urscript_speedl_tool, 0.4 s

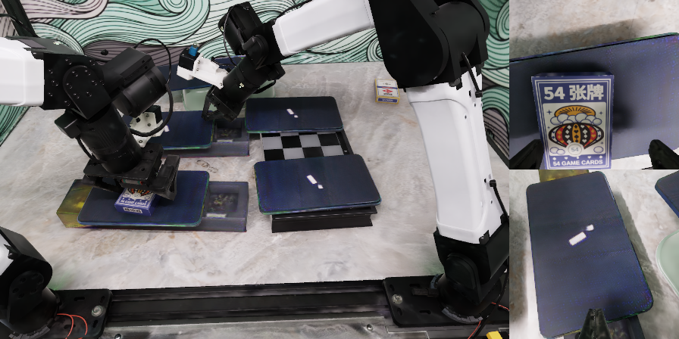R -108 422 593, -66 73 16, 24 1 97, 0. L -191 424 387, 8 98 18, 98 -4 -20, 90. Camera 508, -2 70 71, 100 2 0

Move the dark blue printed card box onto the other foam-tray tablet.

speedl(in_tool([0.000, 0.000, 0.000, 0.00, 0.00, 0.00]), a=5) # right
rq_move(255) # right
speedl(in_tool([0.003, -0.004, 0.003, 0.00, 0.00, 0.00]), a=5) # left
rq_move(2) # left
